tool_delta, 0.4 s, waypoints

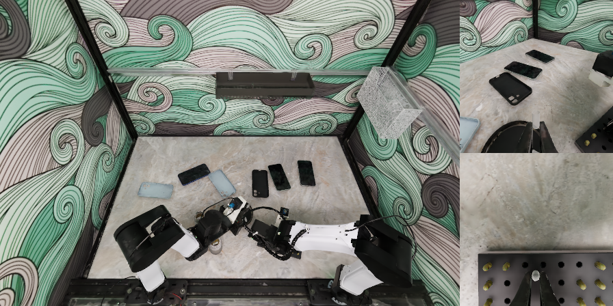R 180 877 312, 13 90 41, 95 0 -31, 10. L 61 793 391, 74 22 63, 65 1 -76, 10. Camera 908, 0 77 64, 100 0 0

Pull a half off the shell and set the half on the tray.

R500499498500500500515 L500500500500500500497
